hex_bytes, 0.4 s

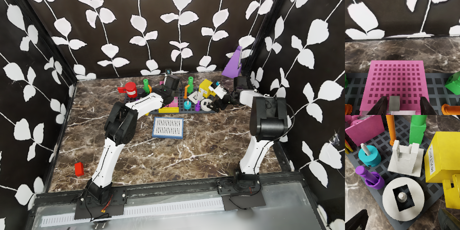R 216 800 615, -56 70 44, 63 1 78, 87. L -23 776 702, 3 55 84, 100 -4 -1, 39. Camera 880, -1 84 55, 100 1 0

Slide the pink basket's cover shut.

8008008008008008000A07EE7F28047F97E77F8925
